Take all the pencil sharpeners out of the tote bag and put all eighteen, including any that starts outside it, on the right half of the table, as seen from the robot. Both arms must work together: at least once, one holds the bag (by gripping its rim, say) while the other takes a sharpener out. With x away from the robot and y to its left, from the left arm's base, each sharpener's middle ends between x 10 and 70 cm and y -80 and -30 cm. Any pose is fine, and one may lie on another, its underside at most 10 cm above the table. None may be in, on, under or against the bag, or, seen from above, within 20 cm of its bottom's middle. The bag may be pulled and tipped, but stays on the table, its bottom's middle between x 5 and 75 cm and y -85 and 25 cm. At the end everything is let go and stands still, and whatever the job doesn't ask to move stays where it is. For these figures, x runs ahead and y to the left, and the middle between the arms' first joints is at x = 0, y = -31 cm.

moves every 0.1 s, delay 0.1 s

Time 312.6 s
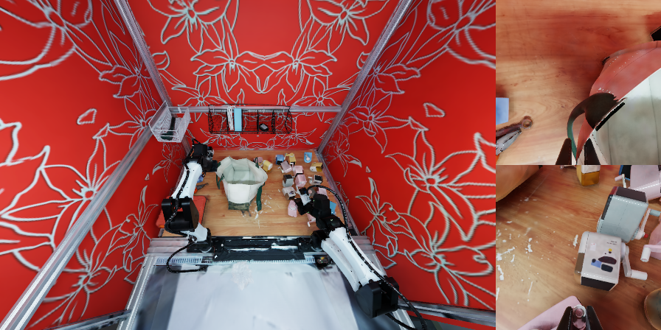C550 R579698345463558573589499545010 L453672389516583553599486491010

R504510495495501498532 L500501499499500501533
R503508496496501499523 L500500500500500501523
R500499499 L500498503
L500497505
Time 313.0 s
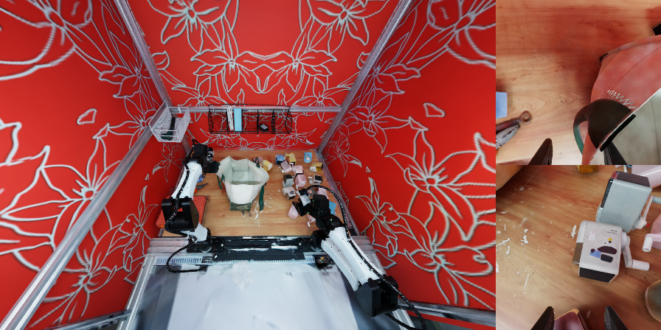C550 R580701344465562571589499545041 L453673387516585551599486492041

L500497505
R502488494 L498484504
R504476489 L495470504
R505458487501502501500 L482459501502495502511
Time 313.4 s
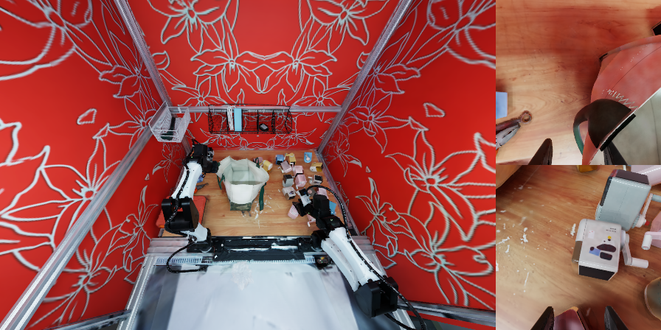C550 R581701343466563570590500544041 L453672387516585551599486492041

R504441490503503501500 L470456498500491504511
R502425494506505502500 L449475489496484507525
R503419496506507502500 L437493484492479509520
R512423499502513503500 L434519483488478508521
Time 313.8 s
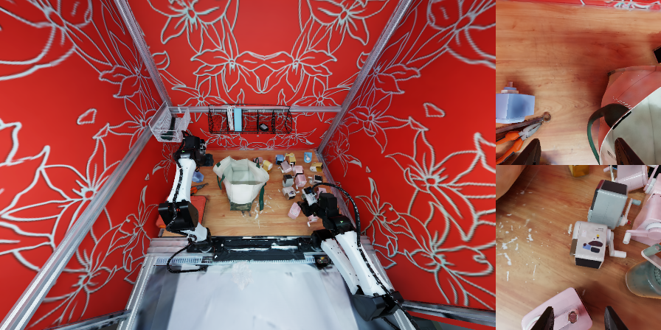C550 R584690338470566569591499541041 L445658388510582557599489499061

R523430503497519503500 L438531487487479507512
R540453511491526503500 L450548495486484504507
R554473516487531503500 L460563499485488501500
R561488519484532503500 L470563504487491499500
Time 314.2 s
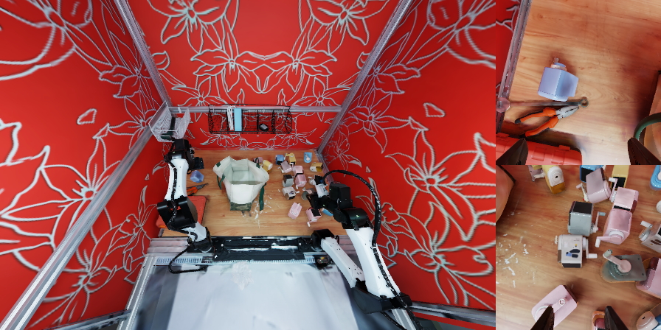C550 R592669338486571569598500520041 L424667383492589545597498523082

R558491521485529503500 L475554507490493499500
R557488524487527502500 L484530508496496500500
R558486526489528501500 L490513507
R554485525492526499500 L495503505
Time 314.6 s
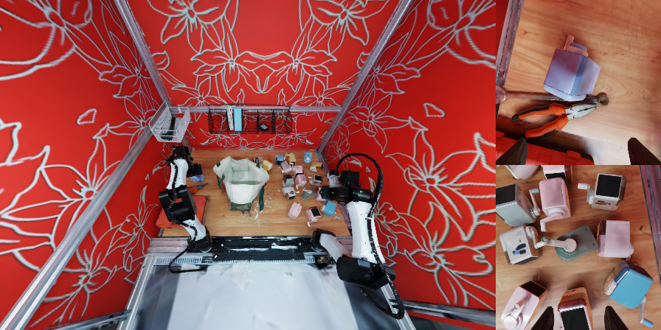C550 R609670342503586551599503488041 L418683383491594533596499529082

R549485524494524498500 L496501504
R531484517500516497500 L496502502
R517483513505509497500 L496502502
R507484510507505498500 L497502502
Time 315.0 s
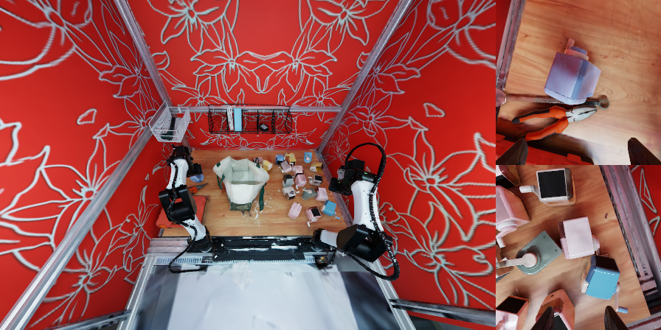C550 R624671347514594532593499464041 L418683384491594534596499529082

R505484512508503498500 L497503501
R505483513509503498500 L498502501
R505483515510502498500
R505485514509502498500
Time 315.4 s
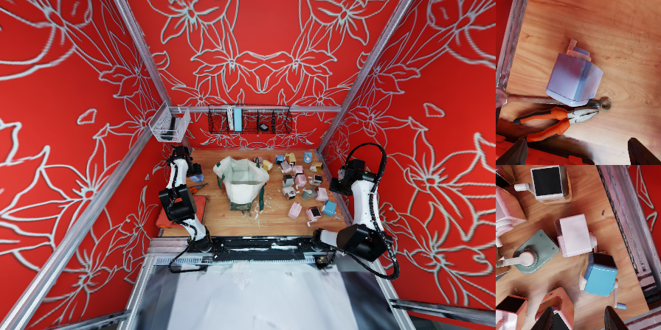C550 R625670346515594531592498462041 L417684384490594533595499530082

R504489511507501498500
R502493508505500499500
R500496505503500499500
R500498502
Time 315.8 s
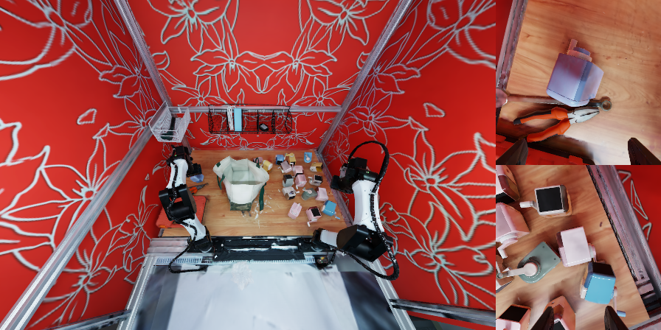C550 R626667349517592536592499460041 L417684384490594533595499530082

hold
hold
hold
hold
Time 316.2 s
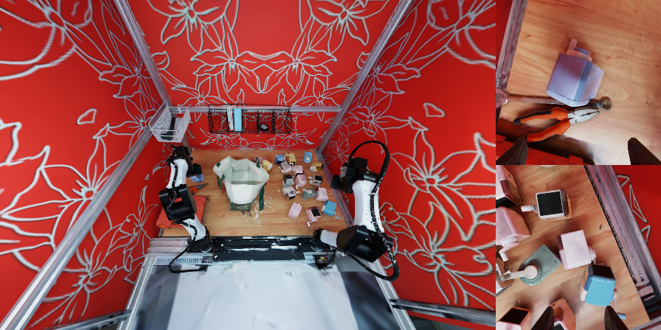C550 R626667349517591537592499460041 L417684384490594533595499530082

hold
L496507504504505496500
L491515507508510493500
L487527510512517488509
L489537513515523485509
L498537520514522487506
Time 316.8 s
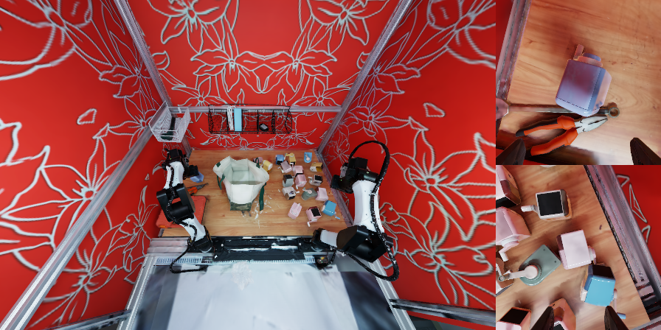C550 R626667349517591537592499460041 L412687384495592538596494528086

L506532524512519491500
L512526526510514495500
L515524526508510497500
L514526523505507498500
